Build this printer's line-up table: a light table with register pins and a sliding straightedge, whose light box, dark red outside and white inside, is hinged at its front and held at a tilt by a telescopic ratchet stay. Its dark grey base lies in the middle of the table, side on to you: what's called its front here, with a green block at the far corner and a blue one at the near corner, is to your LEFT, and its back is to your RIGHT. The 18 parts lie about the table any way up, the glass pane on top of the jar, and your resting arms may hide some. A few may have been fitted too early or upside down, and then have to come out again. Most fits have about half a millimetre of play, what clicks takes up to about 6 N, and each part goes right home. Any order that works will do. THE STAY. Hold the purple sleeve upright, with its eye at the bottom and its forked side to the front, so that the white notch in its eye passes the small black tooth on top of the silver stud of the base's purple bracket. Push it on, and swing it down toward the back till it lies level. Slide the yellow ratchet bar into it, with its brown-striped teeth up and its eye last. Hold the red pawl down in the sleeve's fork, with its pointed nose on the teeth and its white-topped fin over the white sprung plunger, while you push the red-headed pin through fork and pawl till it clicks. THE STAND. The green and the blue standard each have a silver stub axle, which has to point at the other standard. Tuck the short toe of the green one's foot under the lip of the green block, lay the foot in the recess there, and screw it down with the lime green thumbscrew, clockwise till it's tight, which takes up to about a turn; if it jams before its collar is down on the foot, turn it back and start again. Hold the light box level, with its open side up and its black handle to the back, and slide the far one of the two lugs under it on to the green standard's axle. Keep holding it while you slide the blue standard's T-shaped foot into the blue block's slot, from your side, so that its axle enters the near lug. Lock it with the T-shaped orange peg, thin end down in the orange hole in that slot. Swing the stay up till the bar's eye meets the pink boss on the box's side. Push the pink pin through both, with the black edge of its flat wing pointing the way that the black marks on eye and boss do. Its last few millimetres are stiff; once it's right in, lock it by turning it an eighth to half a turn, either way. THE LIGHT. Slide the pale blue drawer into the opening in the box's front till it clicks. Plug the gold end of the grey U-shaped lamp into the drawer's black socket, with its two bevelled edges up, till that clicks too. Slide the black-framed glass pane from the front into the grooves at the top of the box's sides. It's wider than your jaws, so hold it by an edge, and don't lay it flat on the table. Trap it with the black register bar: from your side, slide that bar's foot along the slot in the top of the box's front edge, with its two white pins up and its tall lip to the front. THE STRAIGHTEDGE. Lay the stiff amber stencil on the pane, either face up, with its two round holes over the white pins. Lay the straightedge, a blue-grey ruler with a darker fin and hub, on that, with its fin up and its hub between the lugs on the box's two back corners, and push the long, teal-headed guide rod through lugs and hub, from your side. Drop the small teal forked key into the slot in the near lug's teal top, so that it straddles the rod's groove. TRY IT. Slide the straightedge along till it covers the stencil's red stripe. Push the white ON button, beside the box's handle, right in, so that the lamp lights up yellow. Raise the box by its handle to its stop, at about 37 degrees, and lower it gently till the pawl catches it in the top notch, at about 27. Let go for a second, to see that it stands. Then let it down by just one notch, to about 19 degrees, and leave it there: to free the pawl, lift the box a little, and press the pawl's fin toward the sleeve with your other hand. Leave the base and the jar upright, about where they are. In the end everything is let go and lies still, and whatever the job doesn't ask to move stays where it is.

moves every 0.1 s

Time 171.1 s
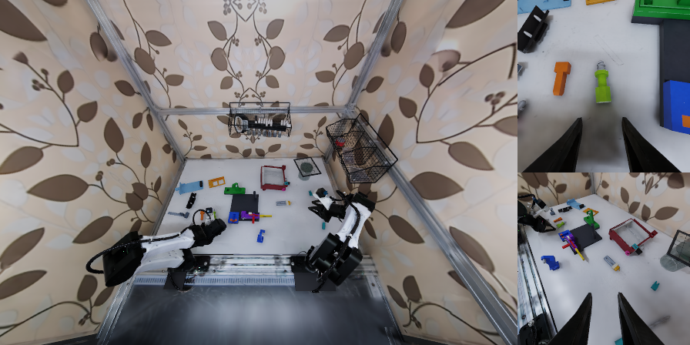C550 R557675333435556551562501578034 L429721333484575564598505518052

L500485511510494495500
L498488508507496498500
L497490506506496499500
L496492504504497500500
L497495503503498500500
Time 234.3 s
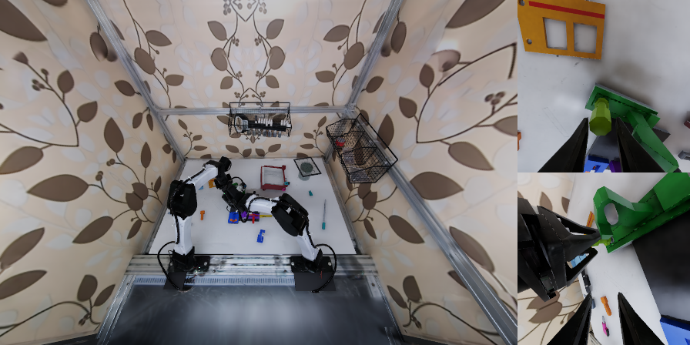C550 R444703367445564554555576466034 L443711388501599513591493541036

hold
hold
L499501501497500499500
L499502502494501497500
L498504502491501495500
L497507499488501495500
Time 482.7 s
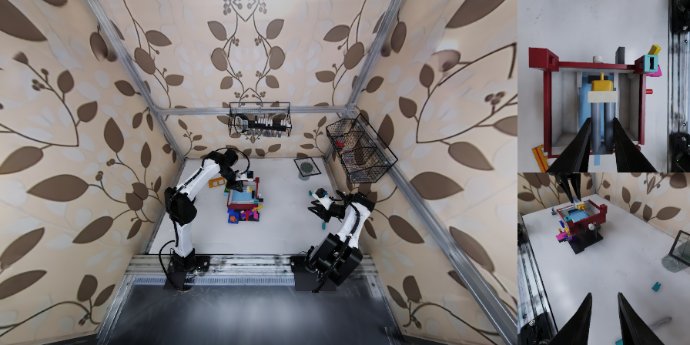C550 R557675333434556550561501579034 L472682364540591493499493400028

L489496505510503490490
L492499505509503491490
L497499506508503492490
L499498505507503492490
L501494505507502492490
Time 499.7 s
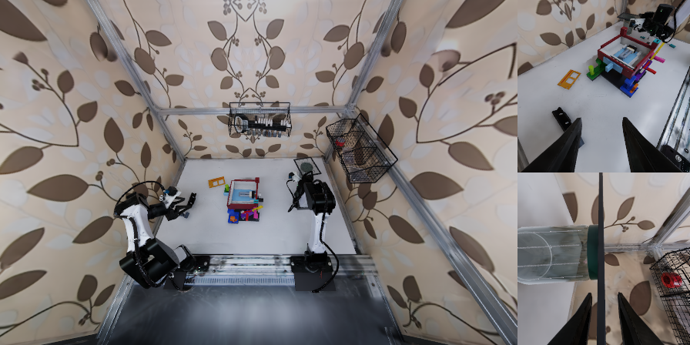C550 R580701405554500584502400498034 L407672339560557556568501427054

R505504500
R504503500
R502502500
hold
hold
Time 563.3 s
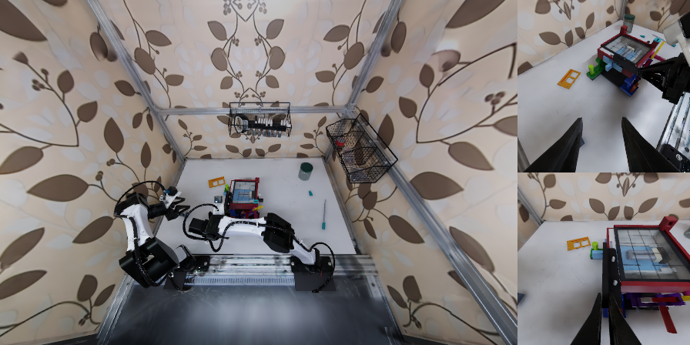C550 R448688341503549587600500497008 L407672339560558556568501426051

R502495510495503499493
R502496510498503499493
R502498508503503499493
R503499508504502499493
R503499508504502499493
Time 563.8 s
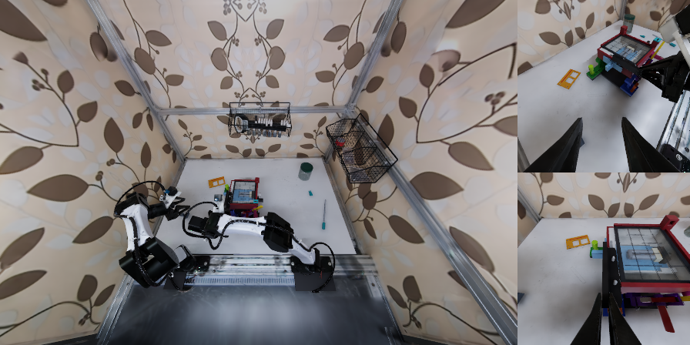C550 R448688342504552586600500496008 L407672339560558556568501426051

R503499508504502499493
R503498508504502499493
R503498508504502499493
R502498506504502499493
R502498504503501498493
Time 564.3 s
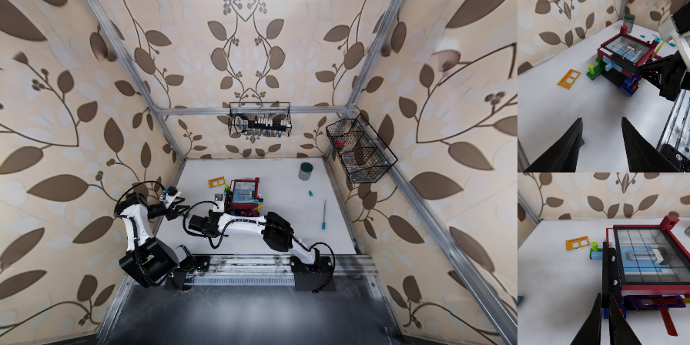C550 R448688343504551586600501495008 L407672339560558556568501426051

R502498504503501498493
R502499503503501498493
R502499503503501499493
R502498503503501499493
R502498502
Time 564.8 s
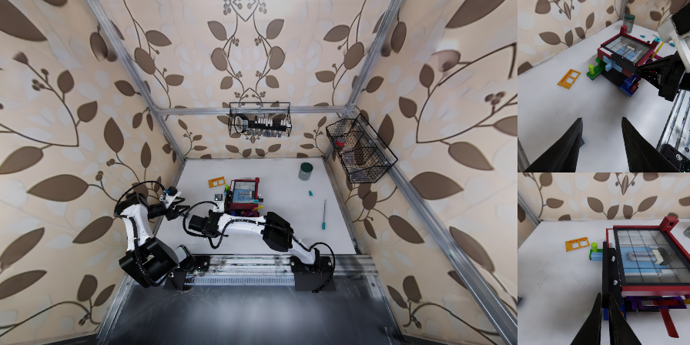C550 R448688343504550587600500495008 L407672339560558556568501426051

R502498502
R502498502
R502498502
R502498502
R501499505500500499493
R500500507499500499493
R500500508498499499493
R500499511
R500499514
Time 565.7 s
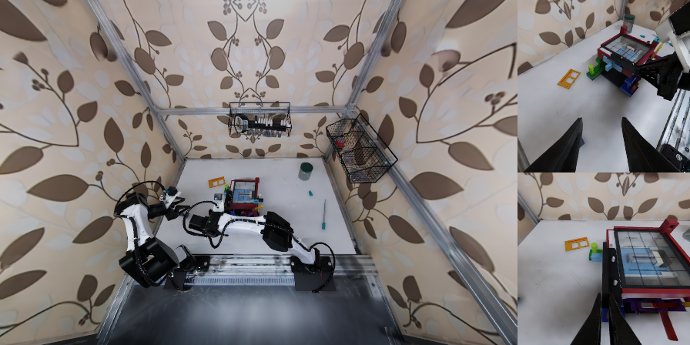C550 R448688344505549587600498496008 L407672339560558556568501426051

R500500513
R500500511
R500500510
R500500509497500501493
R500500511497500502493
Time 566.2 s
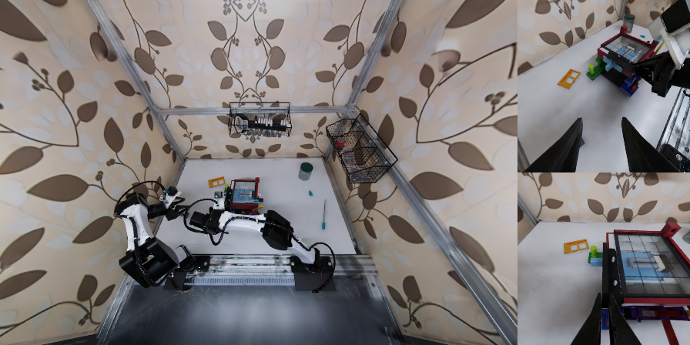C550 R448688347505549587600497496008 L407672339560558556568501426051

R500500514497500502493
R500500516497500502493
R500500518497500503493
R500500521497500503493
R500500522497501503493
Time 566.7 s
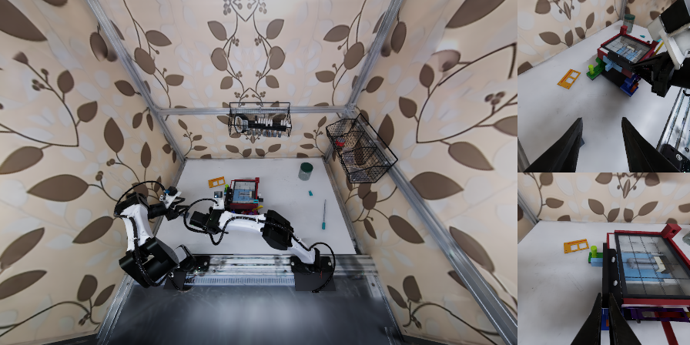C550 R448688347505549587600496497008 L407672339560558556568501426051

R500500500500500500493
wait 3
R500502503497501502493
R500504506495502505493
R500505506498502505493
R500506506500501504493
R501505506497500504493
R502503506493498504493
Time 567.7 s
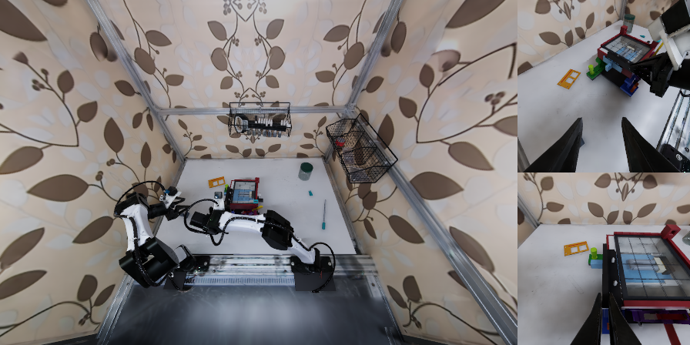C550 R448688348505546588600498496008 L407672339560558556568501426051

R501502506490500503493
R500501507487502503493
R498502506490503504493
R498505502495503503493
R501506502498500504493
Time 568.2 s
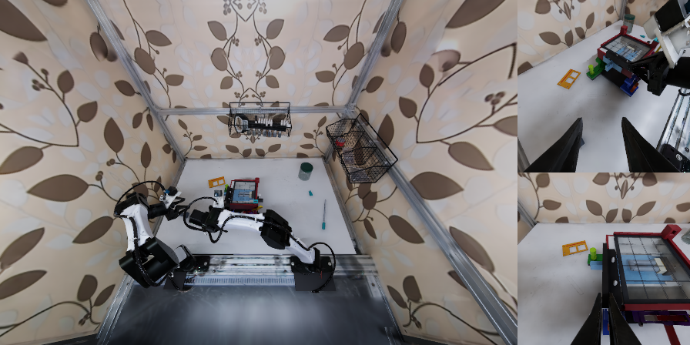C550 R447688349507548587600497494008 L407672339560558556568501426051

R501506503500498504493
R502505503497497503493
R502503504491496503493
R500502505488498502493
R500501505486500502493
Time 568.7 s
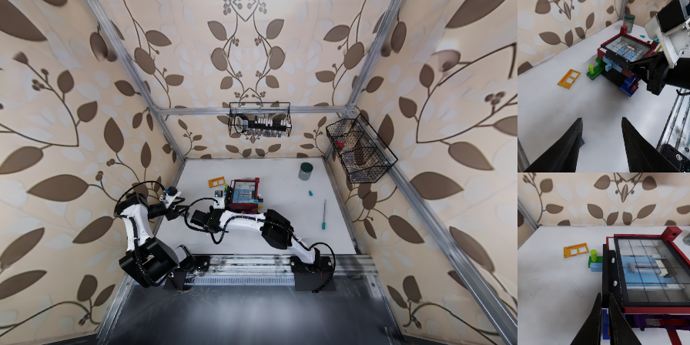C550 R448688350506546588600498495008 L407672339560558556568501426051

R499502504489500503493
R499505501494499503493
R500504501494499504493
R501504501494499503493
R501504500493499504493
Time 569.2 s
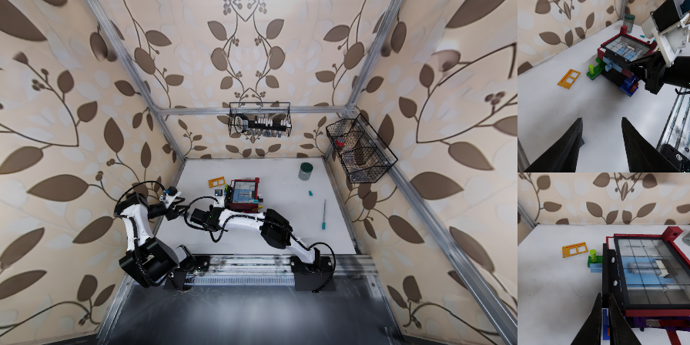C550 R448688351507547588600497494008 L407672339560558556568501426051

R501504500493499504493
R501504500493499503493
R500504500493499503493
R500504500493499503493
R500503500493499503493
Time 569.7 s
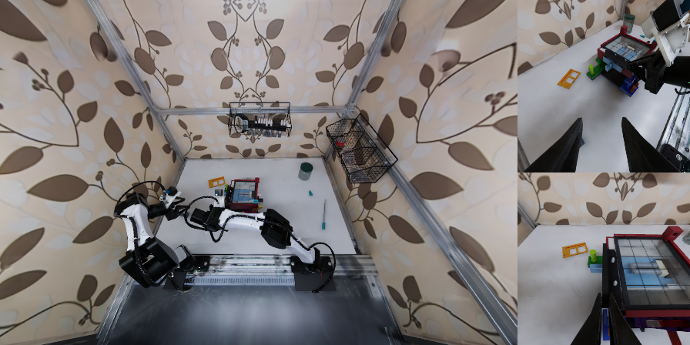C550 R448688351506547588600498494008 L407672339560558556568501426051

R500501502494498504493
R500500504494498503493
R500500504495497503493
R499500504495497502493
R499500504495497501493
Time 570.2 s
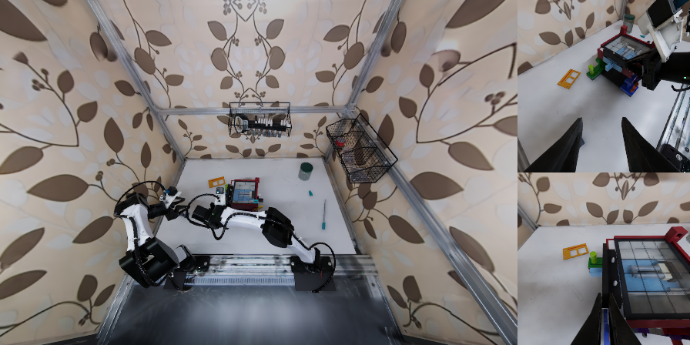C550 R448688353505548588600500494008 L407672339560558556568501426051

R499500503495498501493
R499500503495498501493
R499500504495498501493
R499500504495498501493
R499499505496498501493
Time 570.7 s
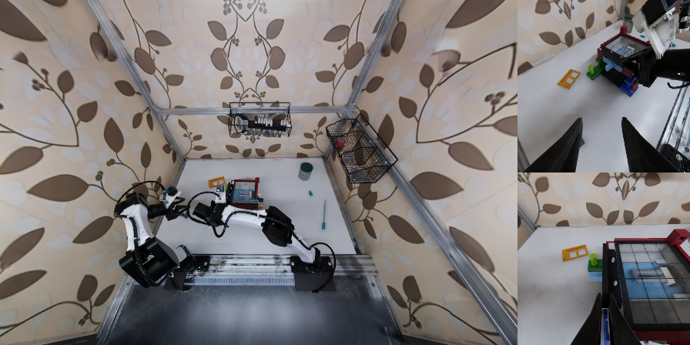C550 R448688356505548587600500494008 L407672339560558556568501426051

R500499505496499501493
R500499505496499501493
R500499504496499501493
R500499504496499502493
R500499504496499502493
R500499504496499502493
R500499504496499501493
R500499504496499501493
R500499504496499501493
R500499504496499502493
R499500501498499501527 L503508512492499501485
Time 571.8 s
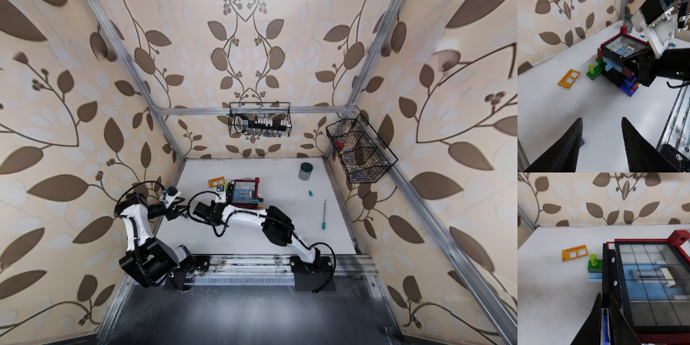C550 R448688356505548588600499494011 L407672339560558556568500427048

R499501499499499501527 L507516524483497502485
R498502498499499501519 L510527540474492505492
R487505487496495502500 L506533552469486509500
R486500472495494501500 L502537565468476514500
R486494460494493501500 L500540574469469519500
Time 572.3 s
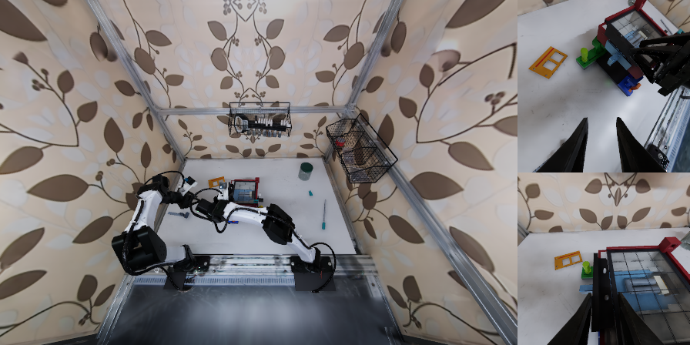C550 R452686360510545589599499489034 L416684352554578531571477433037

R501484446490489497500 L500542578475461522500
R517476433485483493500 L499542581482456524500
R542476432473481483500 L499542582491451524500
R556481439463481476500 L499540585499448523500
R562498451453481473500 L499537586509446520500
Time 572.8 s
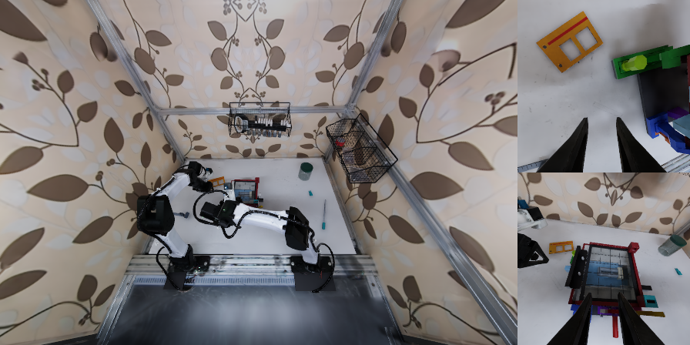C550 R468673346510555583598482501034 L422705378518596523596488476037

R568515457445481469500 L500534587517445518500
R573519459441478476500 L499526580522450513500
R574515456439474486500 L500519575526455509500
R570510451443470500500 L496505555522468505500
R563508450447467510500 L494494538518479504500
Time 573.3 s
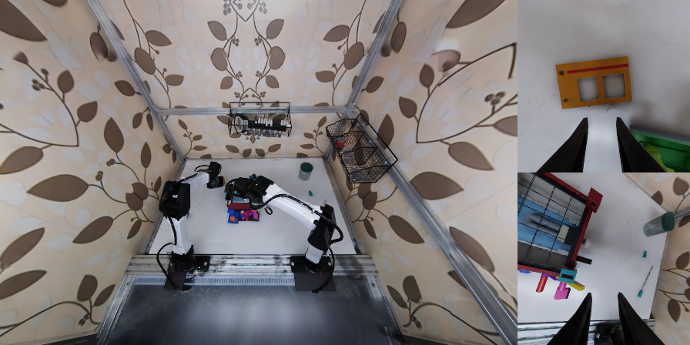C550 R507673343520588544589465529034 L425719399490592538597501523037

R546508452457465519500 L494488525513488503500
R531508458466464525500 L496488520510493503500
R518507463476465529500 L498490517508495503500
R509503469484466532500 L499491515507497503500
R502499476492468533500 L500494512506498502500
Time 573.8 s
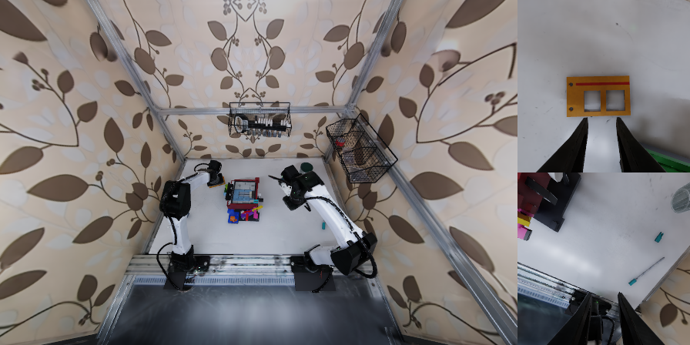C550 R537674333500598518584491553034 L423716404485588545595500531037

R497496482498470533500 L500499506503499502500
R493494487504471532500 L500502502
R491492491508473531500 L500503500
R490491494513474529500 L500502499
R490489497517476528500
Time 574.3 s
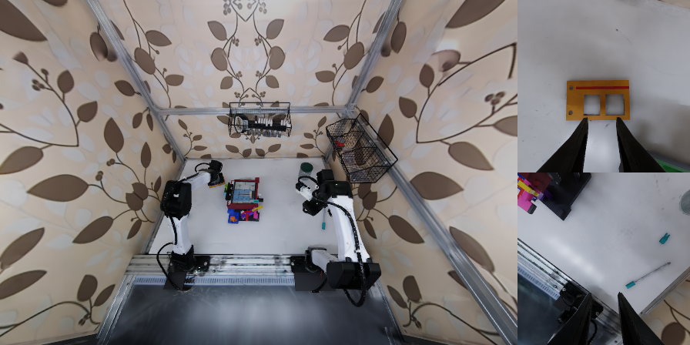C550 R552674328479596521578503563034 L423716405483587546595501532037

R490488500520477527500
R490487504523478527500
R489488508526478528500
R488488511529479530500
R482492521534482534500
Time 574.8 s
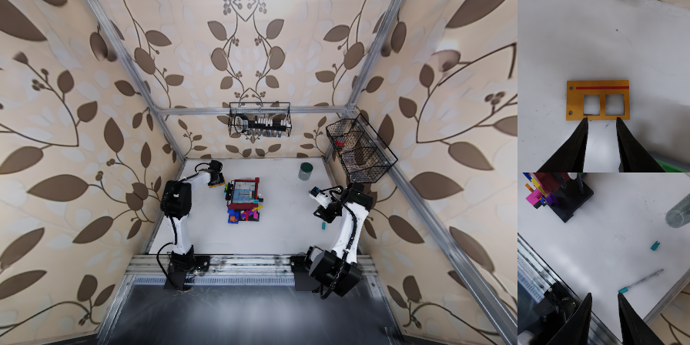C550 R563677326462586535572503570034 L423716405483587546595501532037

R476495531538484538500
R472490531533487532500
R475479530528490524500
R479471526524493516500
R480473521518495515500
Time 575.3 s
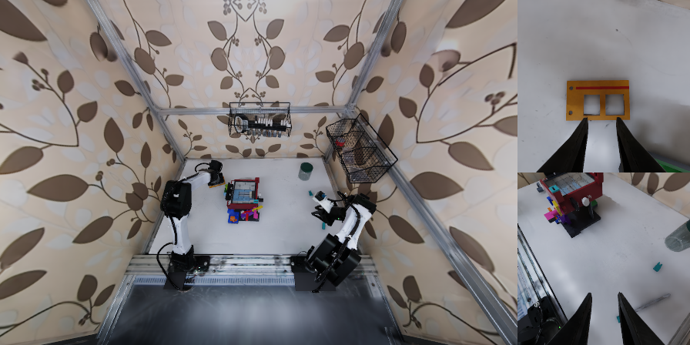C550 R562681329445570545565502576034 L423716405483587546595501532037

R481476518515496515500
R481477516513497515500
R483478515512497514500
R485479513511499513500
R489481511509500511500
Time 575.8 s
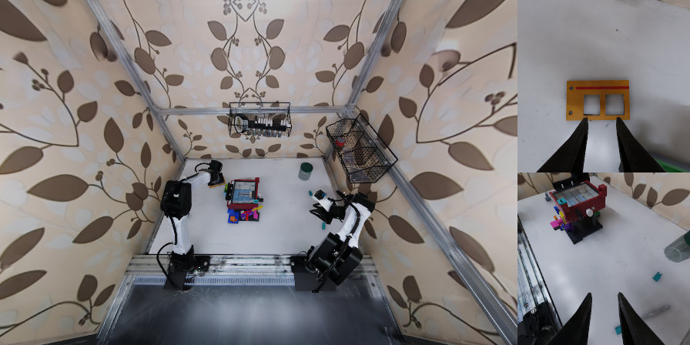C550 R559679331439564547562501579034 L423716405484587546595501532037

R491483509508501509500
R493486507506501508500
R495489506505501506500
R497491504504501504500
R498494503502501503500
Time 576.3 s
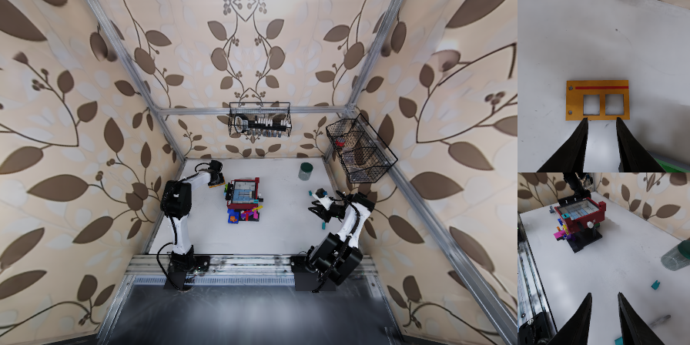C550 R557676333435557551562500579034 L423716405484587546595501531037

R499497501
hold
hold
hold
hold
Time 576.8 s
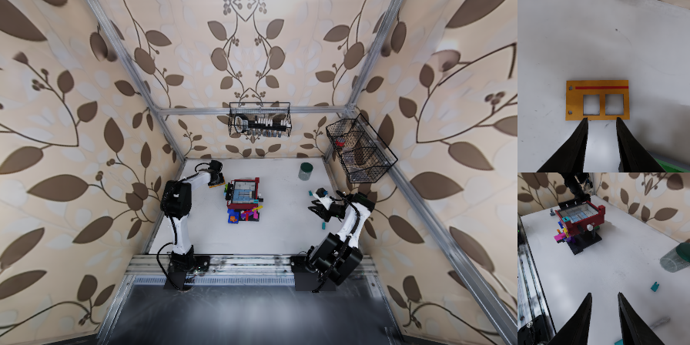C550 R557675334435555552562500578034 L423716405484587546595501531037

L499507503
L498513507
L498514507
L498518509
L498518509
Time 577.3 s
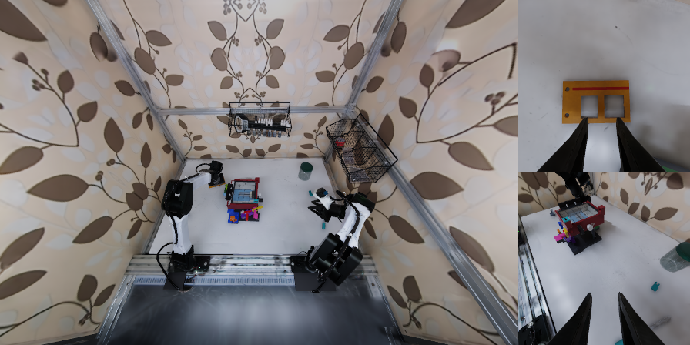C550 R557675334435555552562501578034 L424719406484587546595501531037

L498516510
L497511510
L496510510
L496509512
L496510512
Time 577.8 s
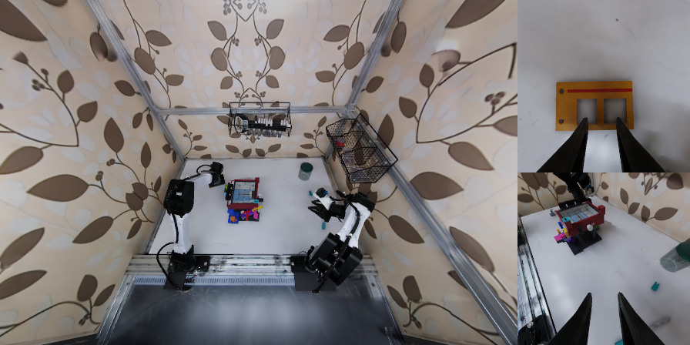C550 R557675334435555552562501578034 L423722407484588545595501531037

L496511512
L496509511
L497506510
L497504509
L497503509
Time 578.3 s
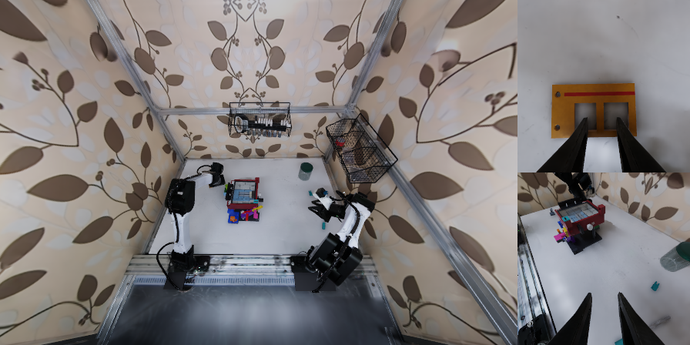C550 R557675333435556551562501578034 L423724408484588545595501531037

L497503508
L497504508
L497504506
L498502503
hold
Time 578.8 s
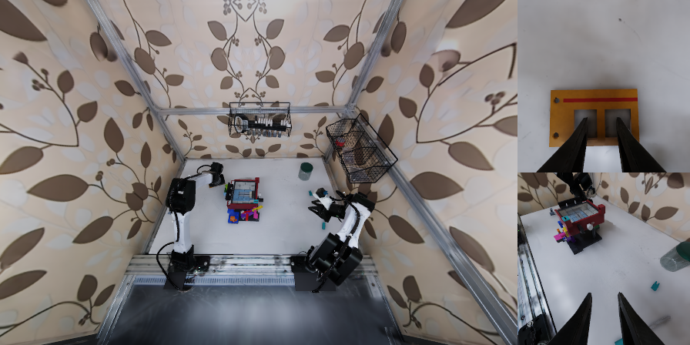C550 R557675333435556551562501578034 L422725409484587546595501531037

hold
hold
hold
L501500500500500499464
L501500500500500499464
L500500500500500500486
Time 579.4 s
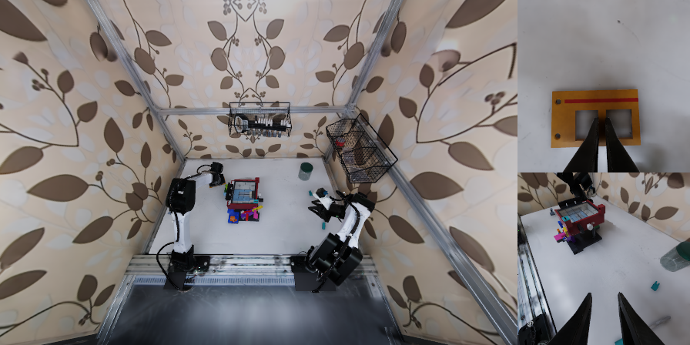C550 R557675333435556551562501578034 L422725410484587546595501531009

L500500500500500500492
L500500500500500500492
L500500500500500500492
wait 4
L500487499
L500474499
L504455495500501500492
L508439489
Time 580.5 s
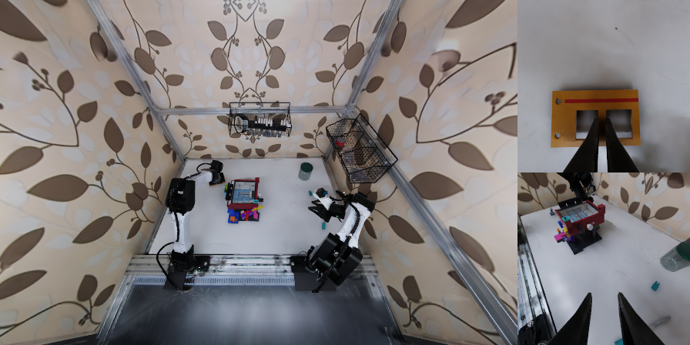C550 R557675333435556551562501578034 L423721410484588545595501531009

L517421479500504500492
L524410471501505500492
L532410463500507500492
L534416456498507500492
L532426451496506501492
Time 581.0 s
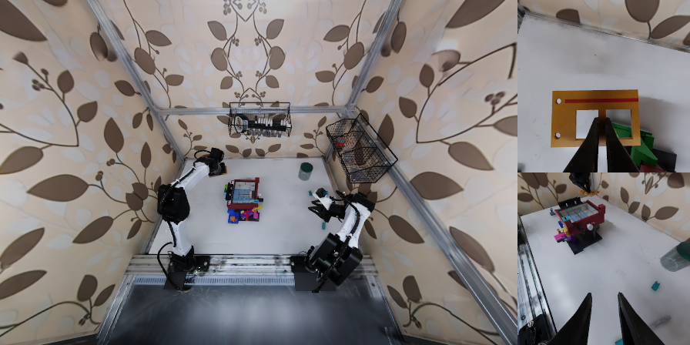C550 R557675333435556551562501578034 L434688404490585551598498522009

L531431448494506502492
L535439442494507502492
L537444437495507503492
L541465429495508503492
L544481427496509503492
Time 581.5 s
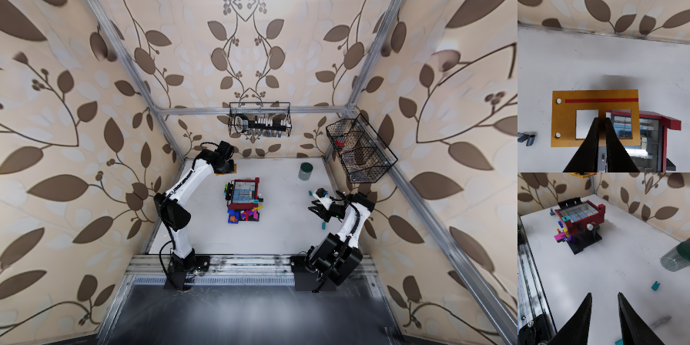C550 R557675333435556551562501578034 L455667386499587550600498507009

L542506431497508503492
L539524437498507503492
L527534455500504503492
L520531473503501500492
L509522490506498498492
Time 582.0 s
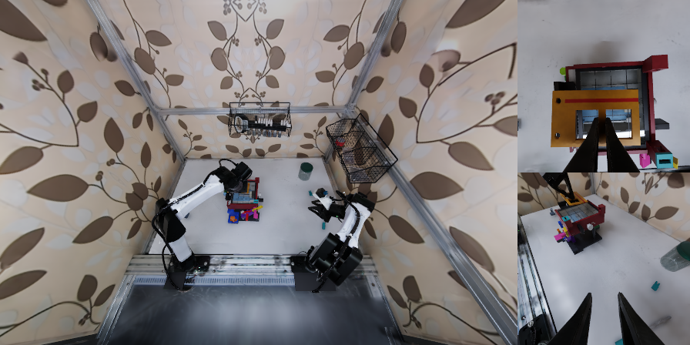C550 R557675333435556551562501578034 L470681364500590543600503493009

L502514499507497497492
L499501502507497497492
L499492502507498497492
L498488501506498498492
L496489499505498499492
